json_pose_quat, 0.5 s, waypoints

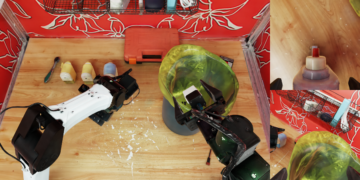R 277 -158 321, 92 37 -15, 40 -82 41, 82. L 334 133 64, 23 40 -89, 88 -48 1, 89. Camera 12 -24 838, 46 3 -89, 2 -100 -2
{"right": {"position": [0.277, -0.158, 0.321], "rotation": [0.015, 0.697, 0.300, 0.651], "gripper": 0.082}, "left": {"position": [0.334, 0.133, 0.064], "rotation": [0.116, -0.835, -0.496, -0.207], "gripper": 0.089}}

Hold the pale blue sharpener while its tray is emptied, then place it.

{"right": {"position": [0.277, -0.158, 0.320], "rotation": [0.014, 0.698, 0.299, 0.651], "gripper": 0.083}, "left": {"position": [0.335, 0.135, 0.063], "rotation": [0.118, -0.838, -0.492, -0.205]}}
